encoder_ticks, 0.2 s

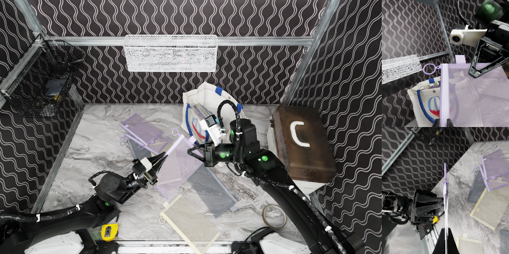R joints 25 65 60 -25 -44 19, 245 -60 297, 26 90 -35, 66 -44 -61, 2. L joints -48 66 20 55 -1 16, 249 36 258, 68 -72 14, -67 -69 -28, 10. Camera -129 -55 885, 63 0 -78, 0 -100 0
2336,2789,2733,1767,1543,2266,2,1503,2800,2271,2677,2037,2232,10

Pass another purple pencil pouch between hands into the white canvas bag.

2337,2793,2734,1777,1545,2259,0,1500,2801,2271,2676,2032,2229,0
